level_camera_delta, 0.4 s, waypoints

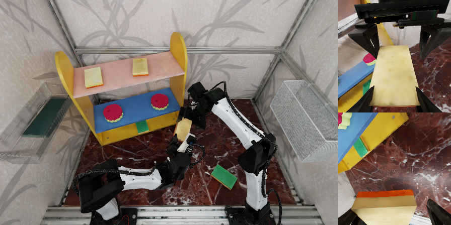R 87 666 482, -38 92 12, 90 40 -19, 93. L 54 680 410, 12 11 99, 88 45 -16, 58. Camera 879, 0 77 64, 100 0 0

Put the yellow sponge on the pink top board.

R520459487501496499501 L462515461494497507486
